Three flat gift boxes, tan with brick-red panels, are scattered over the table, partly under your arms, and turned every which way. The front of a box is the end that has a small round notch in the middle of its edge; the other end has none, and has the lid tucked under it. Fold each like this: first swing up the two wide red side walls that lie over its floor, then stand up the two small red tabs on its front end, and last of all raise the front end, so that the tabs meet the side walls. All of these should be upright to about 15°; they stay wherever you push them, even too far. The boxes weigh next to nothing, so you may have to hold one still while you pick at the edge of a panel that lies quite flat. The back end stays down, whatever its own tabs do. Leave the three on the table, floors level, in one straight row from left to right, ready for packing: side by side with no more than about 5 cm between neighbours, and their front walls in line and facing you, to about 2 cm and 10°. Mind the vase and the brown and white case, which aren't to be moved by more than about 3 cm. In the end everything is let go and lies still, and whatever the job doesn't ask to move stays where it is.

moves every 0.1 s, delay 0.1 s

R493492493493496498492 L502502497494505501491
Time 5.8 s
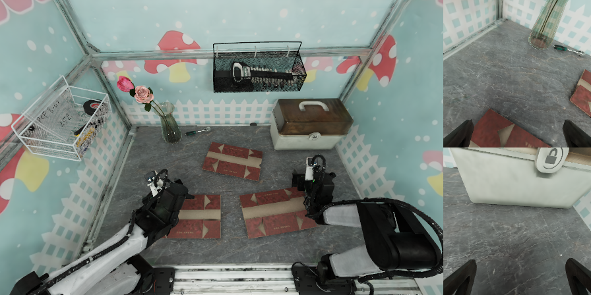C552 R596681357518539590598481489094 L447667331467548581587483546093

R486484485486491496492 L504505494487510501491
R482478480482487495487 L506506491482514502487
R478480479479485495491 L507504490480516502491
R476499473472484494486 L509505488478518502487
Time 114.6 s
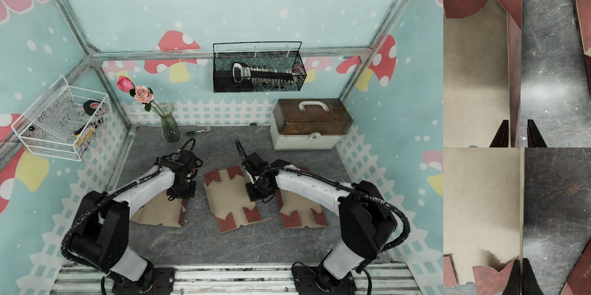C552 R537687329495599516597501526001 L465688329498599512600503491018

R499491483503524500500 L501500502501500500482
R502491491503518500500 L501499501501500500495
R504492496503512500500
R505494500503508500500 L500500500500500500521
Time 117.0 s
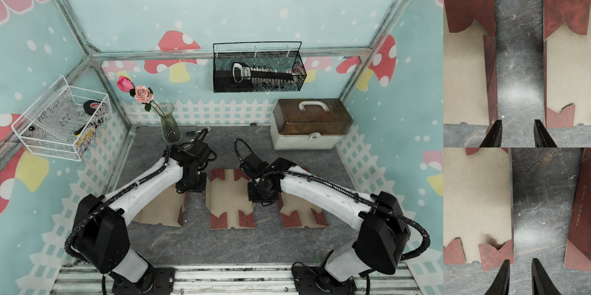C552 R540675322500599516600500501022 L477673329500599515600501494032

R545485484497497500492 L532505499498493499506
R541488481496496500500 L530505500498492499500
R540491480496496501500 L520506500498494500500
R540494480496496501500 L509506499498495501500
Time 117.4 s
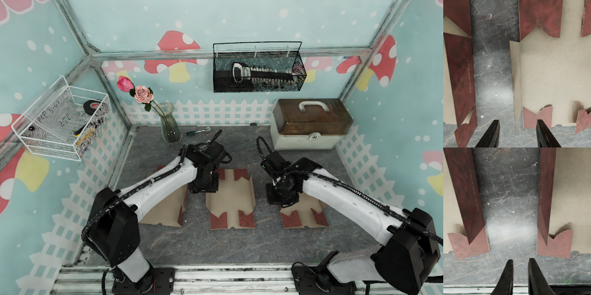C552 R555673317501599511600499500015 L488673329501599515600499498037

R540496480496496501500 L500506499498496502500
R539500482496495501500 L498506500498498502500
R538504484496495501500 L499506501
R535507486497495501500 L499506501
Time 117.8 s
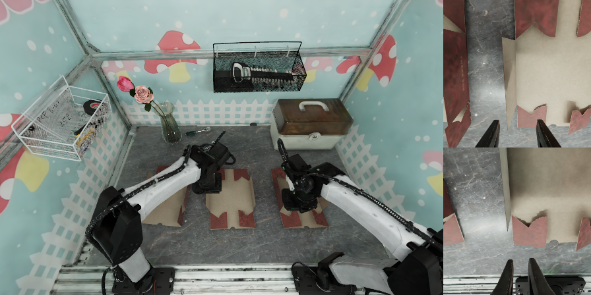C552 R570674311502600504600498499015 L490673328501599514600499501037

R524504491498495501500 L499505501
R518503495500494502500 L499503501
R515504499500495502500
R515505500501496502500
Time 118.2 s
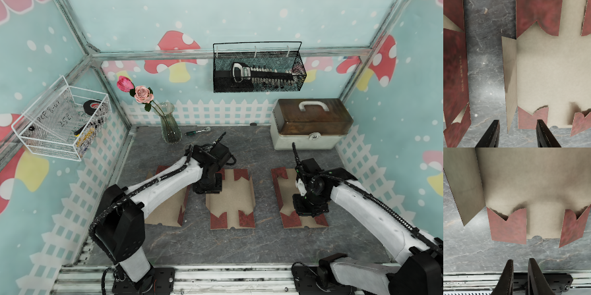C552 R578678307503600499600497501015 L490674329500599513600500501037

R512503503502496502500
R509502505503496502500
R507501505503497502500
R507501505503497502500
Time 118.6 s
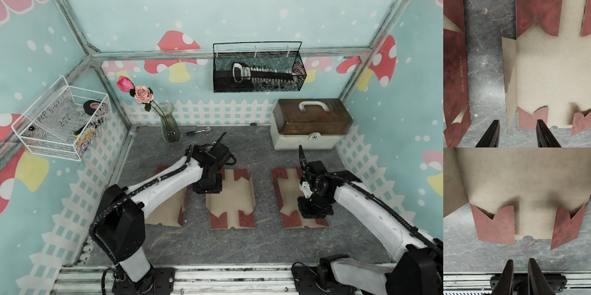C552 R582681306502600497600498502015 L490674329500599513600500501037

R506500505503497502500
R507501505503498501500
R506501505503498501500
R504499504503498501500
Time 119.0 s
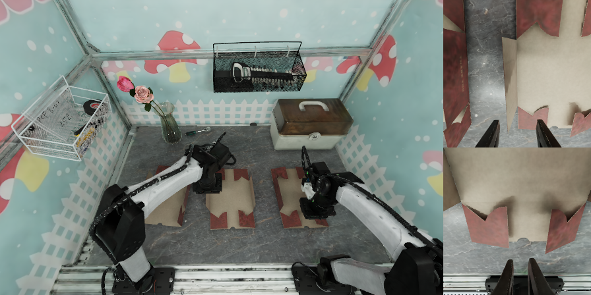C552 R584682306502600496600498503015 L490674329500599513600500502037

R502497505503498501500
R501496505503499501500
R501496505503499501500
R501496505503499501500
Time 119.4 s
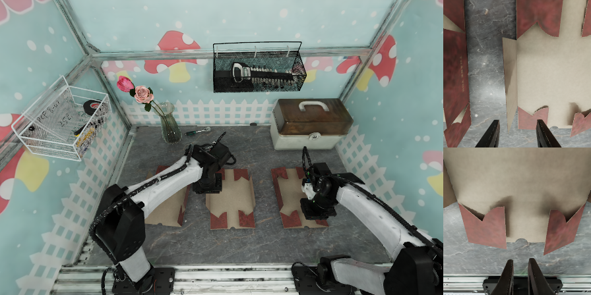C552 R585683306502600496600498504015 L490674329500599513600500502037

R501496505503499501500
R500496505503500501500
R499496504
R499496504
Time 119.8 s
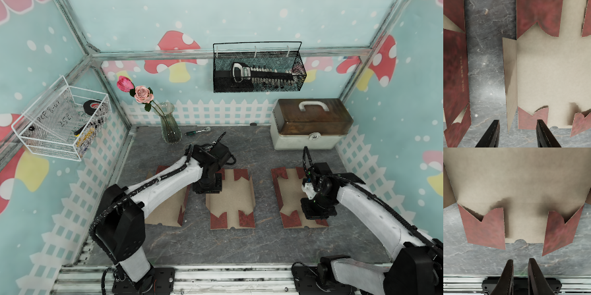C552 R585683306502600497600498504015 L490674329500599513600500502037

R499497503
R500497503
R500498502
R500498502
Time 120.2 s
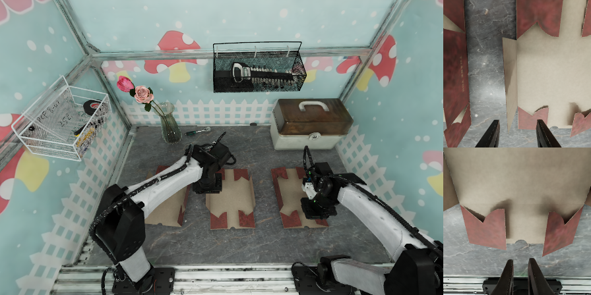C552 R585682307501600498600499504015 L490674329500599513600500502037

R500498502
hold
hold
hold
hold
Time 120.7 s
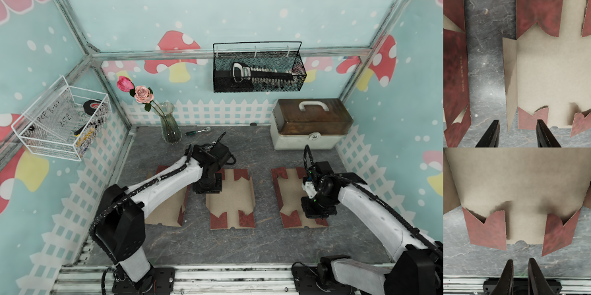C552 R585682307501600499600499504015 L490674329500599513600500502037

R501508499500500500495 L496505496500499500500
R501515499500500500495 L492510493500498500500
R502522499 L492524493
R502527497 L494533494
R502528498 L499530499503498498500
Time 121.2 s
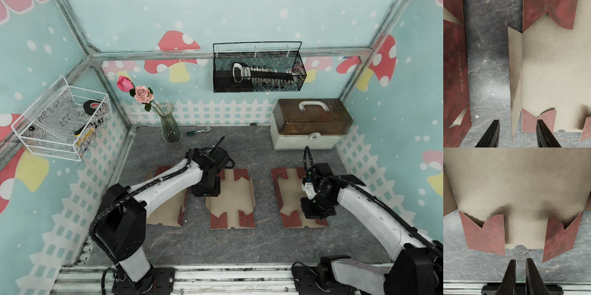C552 R585684308501600501600499504010 L488680327497599510600503502037

R501529498 L502527503504498497500
R500527498 L504516505504499497500
R500525498 L503510504503499497500
R500520498 L502506502
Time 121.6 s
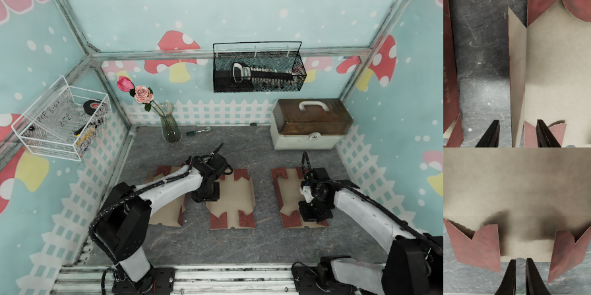C552 R586691308501600500600499504010 L488687327499599512600501503037

R500517498 L500506499
R500512497498500500513 L504504498
R500510495497500500513 L508503497
R500509493497500500524 L507503497
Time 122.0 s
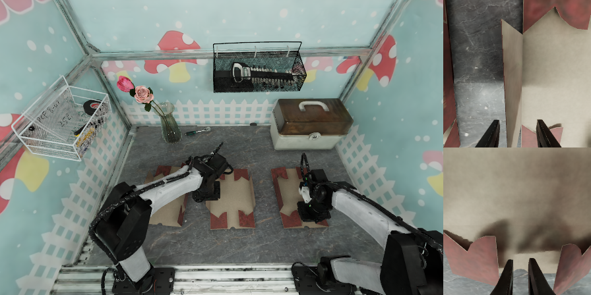C552 R586694309501600502600499504019 L488687328500599514600500503037

R500509493496500500518 L505501499
R501509492496500500509 L505499500500500500480
R501509492496500500500 L504498500501500500480
R500507493497500500500 L504498500501500500489
